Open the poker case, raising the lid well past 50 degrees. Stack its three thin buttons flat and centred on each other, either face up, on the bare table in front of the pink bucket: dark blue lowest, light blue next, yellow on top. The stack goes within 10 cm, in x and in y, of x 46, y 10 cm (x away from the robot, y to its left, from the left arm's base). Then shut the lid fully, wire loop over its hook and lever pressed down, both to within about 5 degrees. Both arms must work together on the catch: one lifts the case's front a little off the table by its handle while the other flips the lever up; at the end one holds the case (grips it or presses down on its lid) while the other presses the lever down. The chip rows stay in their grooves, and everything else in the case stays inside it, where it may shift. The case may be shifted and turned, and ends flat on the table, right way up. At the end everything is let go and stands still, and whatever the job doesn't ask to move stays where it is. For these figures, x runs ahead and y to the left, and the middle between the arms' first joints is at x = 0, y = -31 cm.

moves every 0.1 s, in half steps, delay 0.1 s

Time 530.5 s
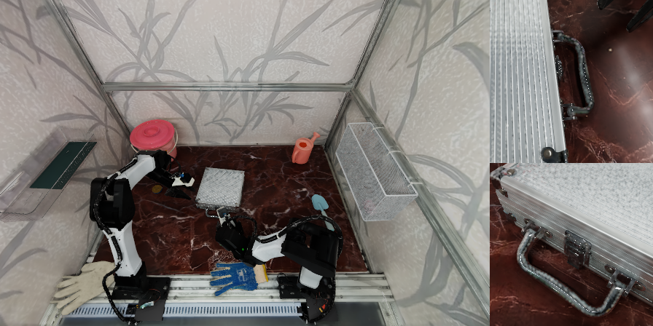C550 R474710343459548577588500547039 L441696366572567481474500403038

L502492490495500497500
L505502493495500497500
L503504497
L503504500
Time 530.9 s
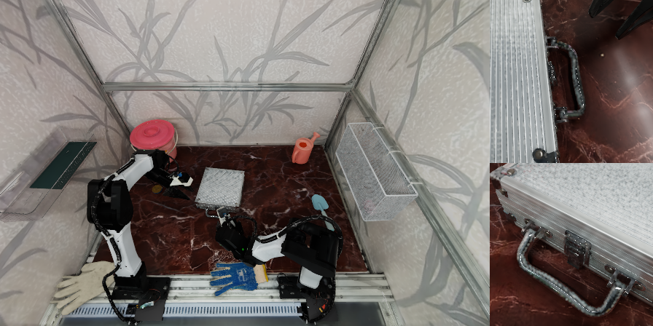C550 R474710343459548577588500547039 L440694365572566480474500403038

L503506500
L503506500
L502508499
L500508500
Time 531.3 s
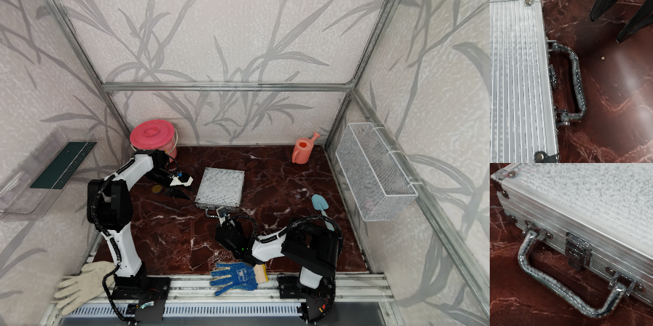C550 R473710343458548577588500547039 L441693365573565480474500403038

L500508500
L501506502
L500504503
L500504503
L500504503
L500504503
L500504503
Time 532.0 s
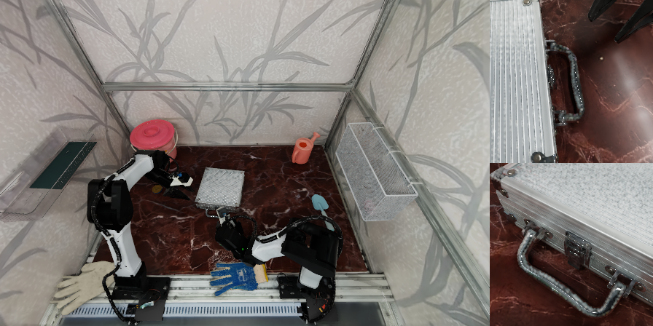C550 R474710343459548577588500547039 L441694364573565480474499403038

hold
hold
hold
hold
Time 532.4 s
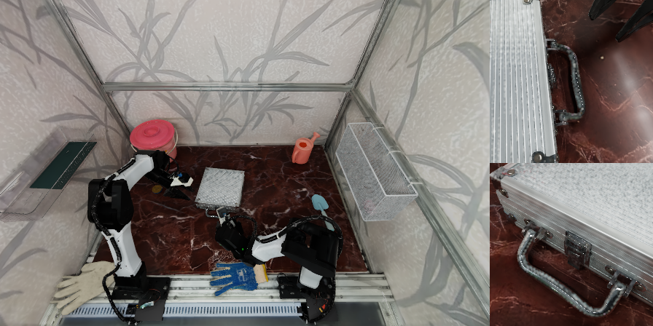C550 R474710343459548577588500547039 L441694365573565480474499403038

hold
hold
hold
hold
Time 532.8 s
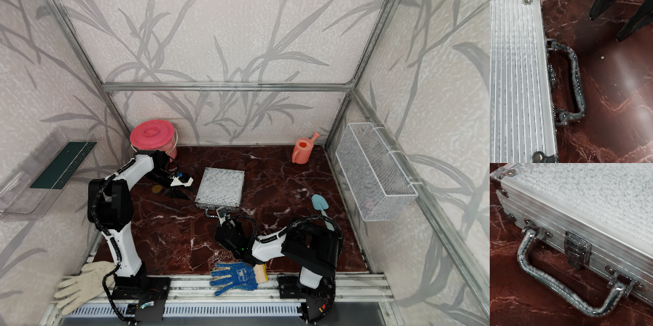C550 R474710343459548577588500547039 L441694365573565480474499403038

hold
hold
hold
hold
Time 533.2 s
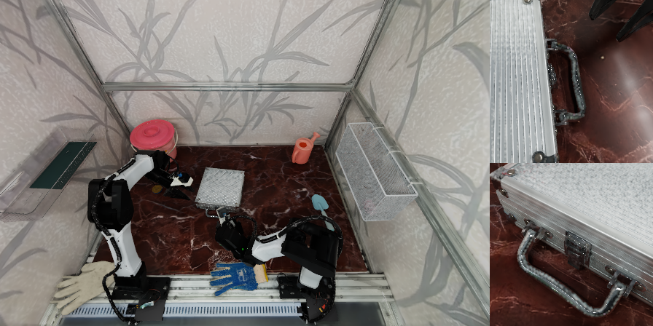C550 R474710343459548577588500547039 L441694365573565480474499403038

hold
hold
